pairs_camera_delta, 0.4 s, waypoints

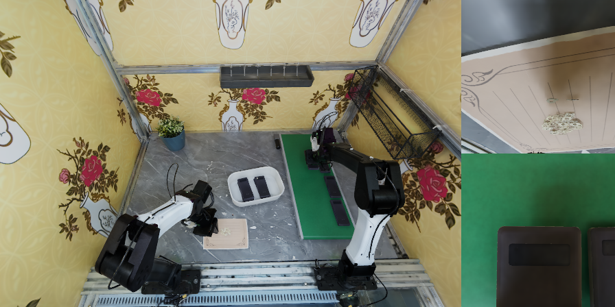R 394 28 1001, 5 16 99, 100 -1 -5, 47. L -61 306 816, 42 66 62, 26 -74 62, 3. Camera 871, -2 -64 -77

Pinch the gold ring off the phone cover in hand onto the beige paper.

R: position x=-2 y=+19 z=+23 rotation rx=-1.7 ry=-1.5 rz=+0.2 grip=-44 | L: position x=+0 y=+0 z=+0 rotation rx=-0.2 ry=+0.0 rz=-0.3 grip=-3
